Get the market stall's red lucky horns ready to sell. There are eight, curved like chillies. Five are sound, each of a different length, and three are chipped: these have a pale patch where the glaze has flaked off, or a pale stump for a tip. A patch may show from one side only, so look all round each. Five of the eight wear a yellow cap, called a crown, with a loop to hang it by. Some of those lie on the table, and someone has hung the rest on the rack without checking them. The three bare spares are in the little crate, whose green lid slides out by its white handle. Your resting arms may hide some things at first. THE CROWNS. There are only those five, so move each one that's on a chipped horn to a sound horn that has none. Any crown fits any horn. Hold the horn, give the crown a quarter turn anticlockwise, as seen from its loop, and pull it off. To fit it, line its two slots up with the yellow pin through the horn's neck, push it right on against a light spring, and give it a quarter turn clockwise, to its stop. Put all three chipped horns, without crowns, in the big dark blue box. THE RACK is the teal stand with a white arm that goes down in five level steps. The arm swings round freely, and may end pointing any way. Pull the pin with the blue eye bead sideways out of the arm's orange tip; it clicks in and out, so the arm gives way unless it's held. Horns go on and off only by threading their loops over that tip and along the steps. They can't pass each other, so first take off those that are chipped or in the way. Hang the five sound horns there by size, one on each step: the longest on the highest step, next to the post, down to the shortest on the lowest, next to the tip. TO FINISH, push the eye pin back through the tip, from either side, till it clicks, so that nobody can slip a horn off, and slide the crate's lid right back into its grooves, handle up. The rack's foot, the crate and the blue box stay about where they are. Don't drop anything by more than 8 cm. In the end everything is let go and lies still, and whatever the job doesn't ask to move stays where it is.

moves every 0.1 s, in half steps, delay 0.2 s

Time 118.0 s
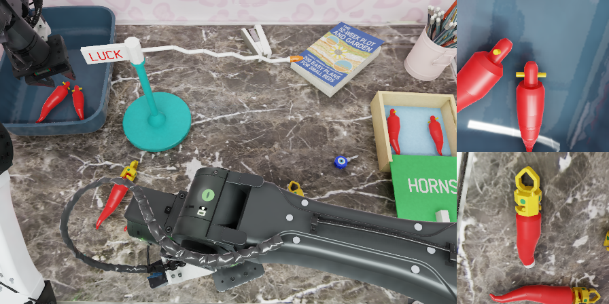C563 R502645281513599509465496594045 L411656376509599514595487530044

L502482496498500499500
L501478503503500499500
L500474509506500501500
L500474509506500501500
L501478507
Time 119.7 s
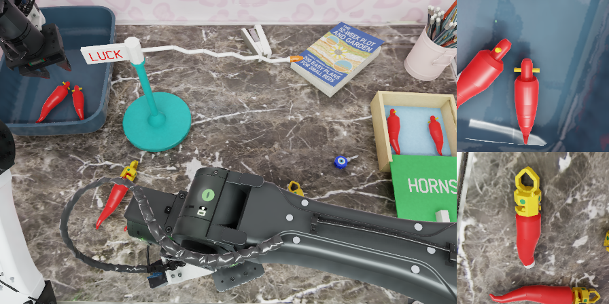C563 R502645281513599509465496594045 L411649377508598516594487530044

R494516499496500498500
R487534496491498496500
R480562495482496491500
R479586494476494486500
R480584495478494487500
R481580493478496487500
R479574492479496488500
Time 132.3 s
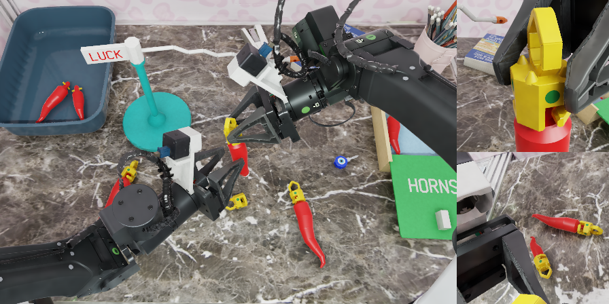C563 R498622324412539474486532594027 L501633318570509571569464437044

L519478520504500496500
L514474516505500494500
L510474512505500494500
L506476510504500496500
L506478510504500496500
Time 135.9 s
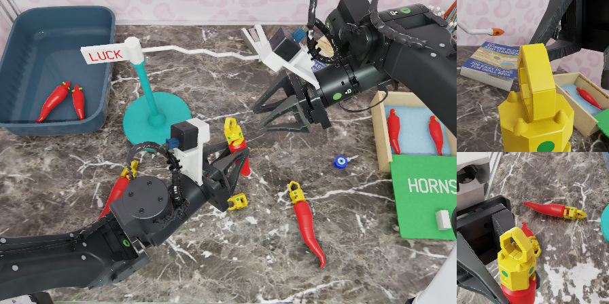C563 R510620328412541477489531595038 L504631321569507572568463437028

R506434452528524503500 L463490475508470524490
R490436462531530504500 L457488474510464525490
R476450472530536503500 L453492473511460528490
R478470482519532503500 L462496477507468526490
R471456495521530506500 L461486483508470520490
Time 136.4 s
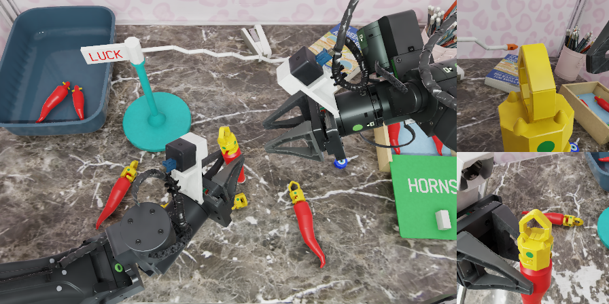C563 R511613315410542494503520598038 L502625313557506582580472447028

R470456507522528509500 L464486491507470517490
R466468501518526509500 L473482487508474515490
R470466498518522509500 L479480488507480512490
R479464503516516508500 L483478494506484510490
R485470504514512507500 L488480496504490506490
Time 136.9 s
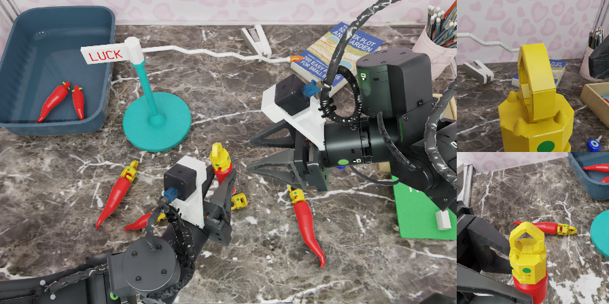C563 R505611308409541508514513598038 L498623307545506589588482457028

R488476501511508505500 L495482497502494505490
R489482495509504504500 L500486496
R491480491512502504500 L503488495502500505490
R492478489512502504500 L503488495
R493478492511502505500 L502490496
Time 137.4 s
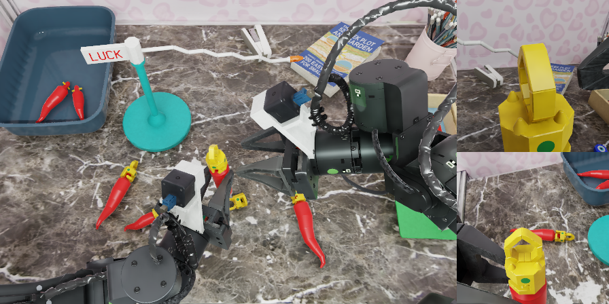C563 R502610306409541512517511598038 L497621306541505591590483460028

R495478497511502505500 L499490497
R496478503511504505500 L500490500
R498476504511504505500 L499490502
R498476504509504504500 L499490502
R498476504509502504500 L499490502
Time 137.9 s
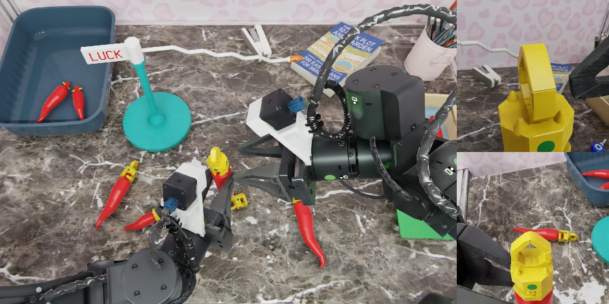C563 R502611305409541511517510598038 L498621305542505591590483460028

R499476502509502504500 L499492502
R499476502508502506500
R499480502508502506500
R498486504505502503500
R496496503
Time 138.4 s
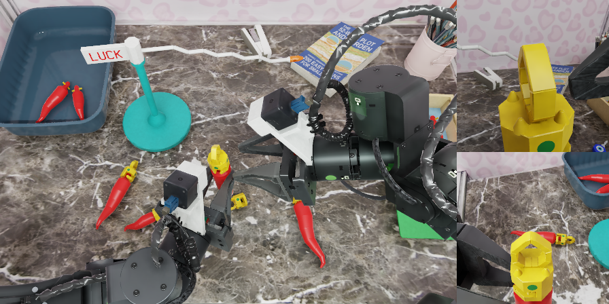C563 R502609305409539513517507598038 L498619305541505591590485460028

hold
hold
hold
hold
R487500505501498503500
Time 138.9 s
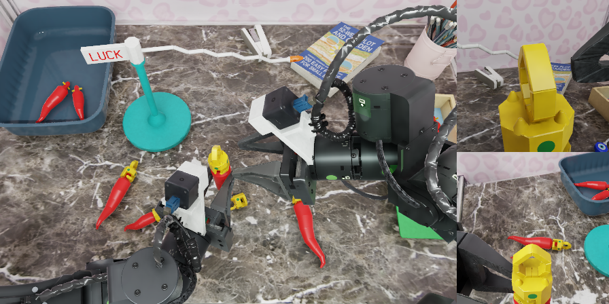C563 R501607305409538515518505598038 L498620305541506591590486460028

R471500508
R474498507
R473498509503498504500
R476494508504500504500
R474494507504500504500
R477496506
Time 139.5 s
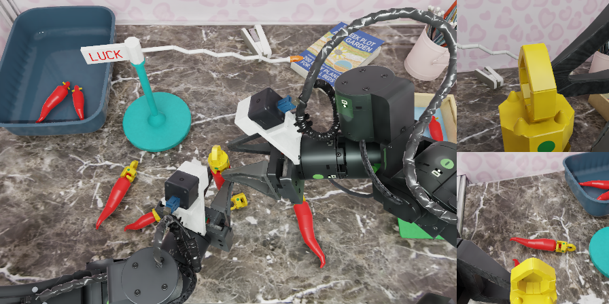C563 R497609305409538513516507598038 L498620305541506591590486460028

R481498506
R484500505504500502500
R483502503502498501500
R483506503
R487504503
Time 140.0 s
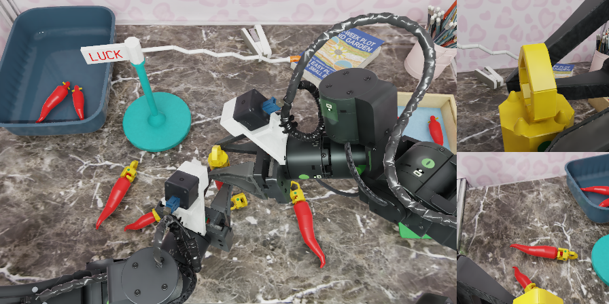C563 R493610305408537512516506599038 L498620305541506591590486460028

R492498503
R496494503
R496496503
hold
hold
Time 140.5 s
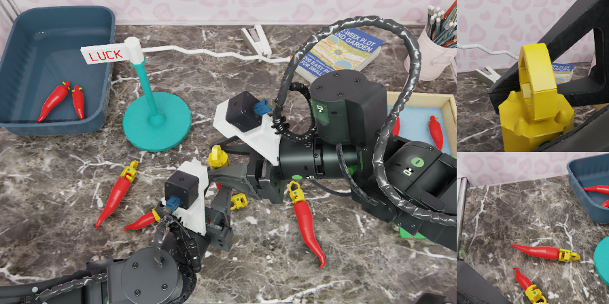C563 R492611306408538512515506599038 L498620305541506591590486460028

hold
hold
hold
R500498500500500500462
R500498500500500500462
R501498498498498499475
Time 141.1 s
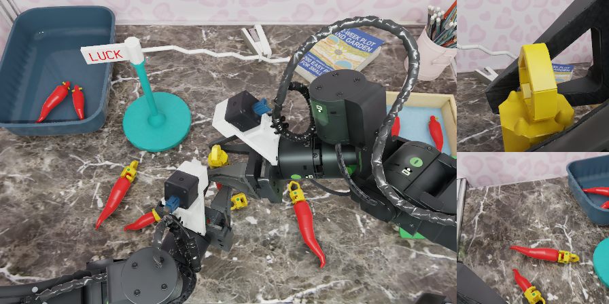C563 R491611306408537512515505599032 L498619305541506591590486460028

R501498498498498499475
R501500498498498499475
hold
hold
R504510493496498498490 L504496497501504498490
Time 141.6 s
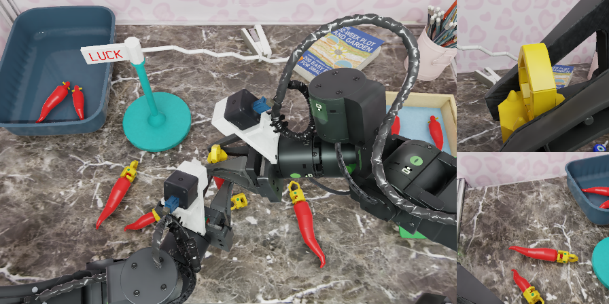C563 R491611306408538512516505599025 L498619305541505591590485460028

R505518489496498496490 L508488497502506496490
R505518489495494497490 L512486495503516495490
R504516487495490497490 L516484490505528494490
R504516487495488497490 L517486488507538495490
R503518486493486496490 L516488486507542495490
R503522486493484496490 L515492483509544495490
R503524486491484496490 L515494483509544495490
R503524484492484494490 L516494481509546495490
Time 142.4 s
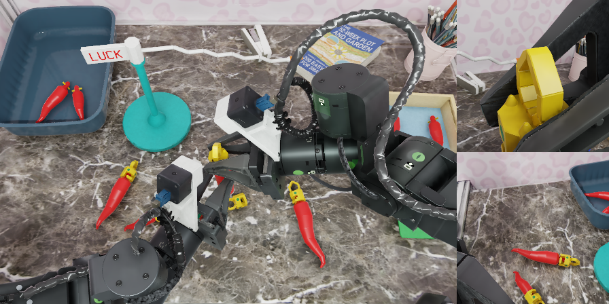C563 R492609306407536509512505599025 L498618305553503585584484448028

R503522484492484494490 L514490480512546495490
R503520484491482496490 L513486478512548493490
R503522481491482496490 L514486476512548493490
R504522482491482496490 L512486475512548493490
R504522482493482496490 L513484473513548491490
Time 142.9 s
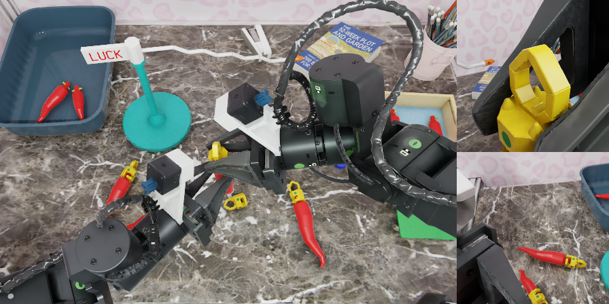C563 R492610306407536503505506600025 L498618305570500571570484431028

R503520481492480498490 L511484470515548492490
R503518479492480498490 L511484470515550492490
R503518481492480498490 L509486469515550492490
R504518482492482498490 L509486469515550492490
R504518482490482497490 L510490467514548494490
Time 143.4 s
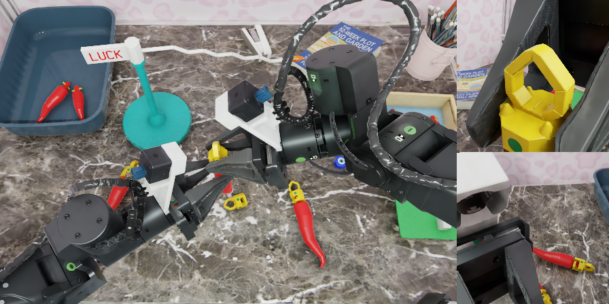C563 R492610306407535495497506600025 L498618305584497553553485416028

R504518482491482496490 L508492466512548493490
R503516481493482496490 L507492468512548495490
R503514484494482499490 L505490467512546495490
R503510484494484499490 L506490470510546494490
R504506488496484500490 L506488474510544494490
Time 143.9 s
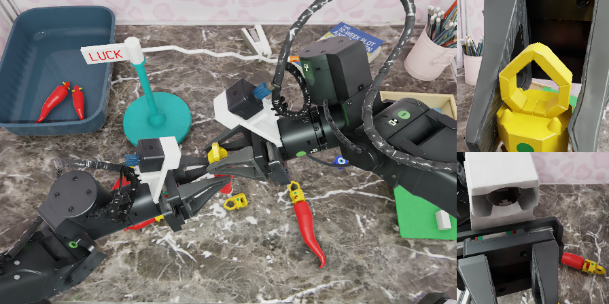C563 R492610305408536487489508599025 L498619304594494533532489406028

R503504490497486501490 L506488479509540495490
R503504490496486503490 L503492481506538496490
R503500490498488504490 L503500481503530499490
R501496494500490504490 L504508487500524500490
R499496493500490504490 L504510487499520502490
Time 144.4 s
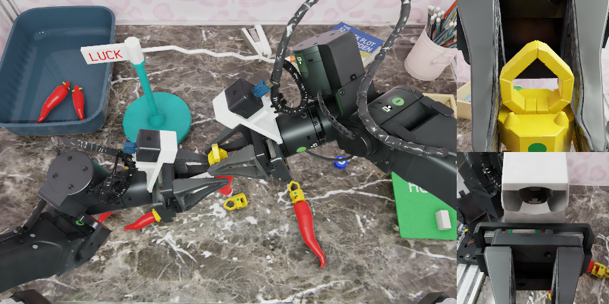C563 R492610305409535480482509598025 L497619304599492513512490401028

R501494494500492504490 L503510490499518502490
R501494494500492504490 L501510489497516501490
R501496494498492504490 L501510489497516501490
R501498494498492504490 L503510490497514501490
R502498496498492504490 L503510490499516502490
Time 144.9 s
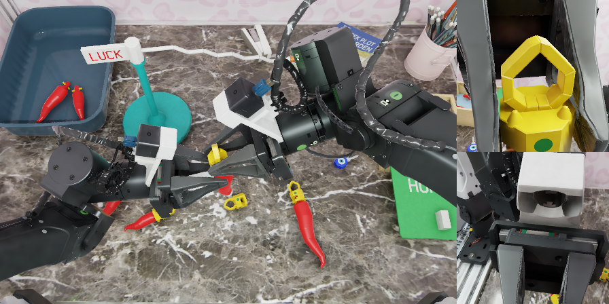C563 R492610304409534477478508597025 L497619304600491504503491400028

R503500495497494501490 L502510492499514502490
R503502495496494500490 L503510495497514501490
R502496496 L503510495497510501490
R500490500 L502510496497506501490
R497484501498500499490 L502508496
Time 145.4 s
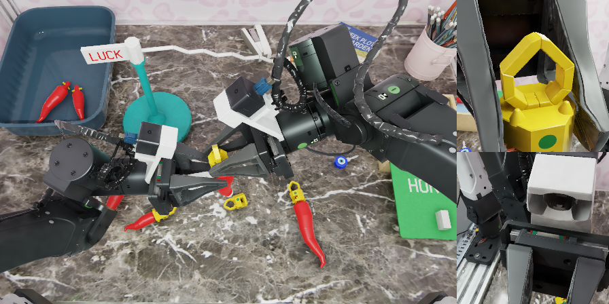C563 R492609304410533474475509596025 L497619303600491497497492400028

R496482503 L501510498
R496486503 L501510498
R496488503 L500510500
R498494499496502494490 L502508501
R499502497495502493490 L502504501
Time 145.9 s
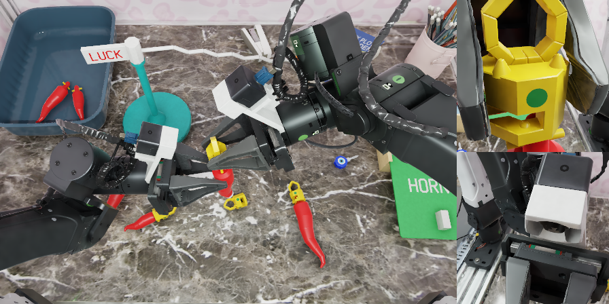C563 R491605305409532473474507596025 L497619303599490495494493400028

R502508496493502492490 L499502502
R502514496493502492490
R499514497495502493490
R499514497495502493490
R499512497496502494490
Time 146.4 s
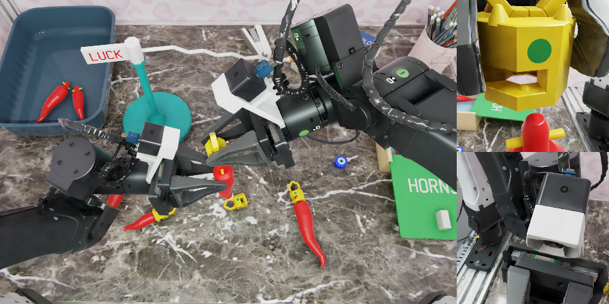C563 R491603305409532473474507596025 L497620303599491494494491401028

R500512500496502494490
R500510500
R501508503
hold
hold
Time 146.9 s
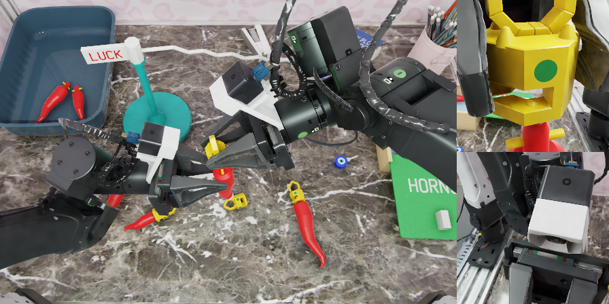C563 R491604305410534473475509596025 L498620303599491494494491401028

hold
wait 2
R500494500
R498488499498500499490
R497482501
R497480501499500502490
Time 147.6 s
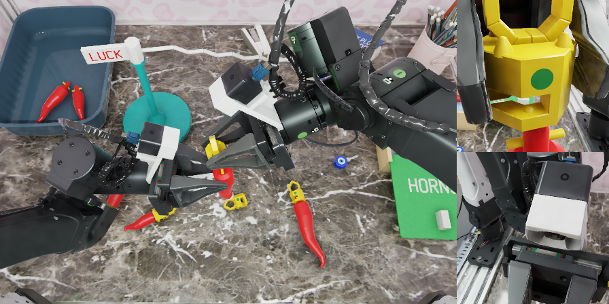C563 R491605305410535473475510596025 L497620303599491495494491401028

R498488499 L481510502499500511490
R501496498 L461522503499500520490
R501496498 L437518511498496526490
R501496498 L426514510495496529490
R501496498 L423518511489496530490
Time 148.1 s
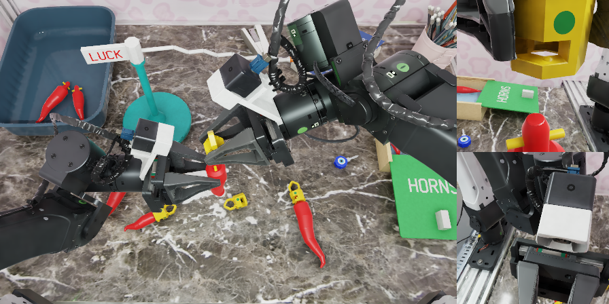C563 R491602305410534474476510596025 L493621305600496498497491400028

R504512497504500493490 L423530511483494534490
R509526495506500483490 L422540508478494536490
R512538495507500477490 L418546504475492537490
R513550495511500470490 L410544498477494538490
R514562494511500465490 L403542492476494539490
